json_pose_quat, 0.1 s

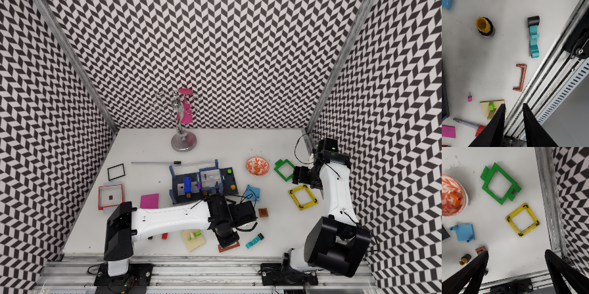R 288 -400 166, 25 -8 -97, -26 -96 1, 90. L 109 -74 110, 4 -9 -100, -91 -42 0, 27. Camera -107 -60 880, 63 0 -77, 0 -100 -1
{"right": {"position": [0.288, -0.400, 0.166], "rotation": [0.021, 0.983, -0.131, 0.130], "gripper": 0.090}, "left": {"position": [0.109, -0.074, 0.110], "rotation": [0.025, 0.843, -0.536, 0.041], "gripper": 0.027}}

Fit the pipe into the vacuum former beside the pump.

{"left": {"position": [0.090, -0.067, 0.092], "rotation": [0.000, 0.813, -0.583, 0.007], "gripper": 0.026}}
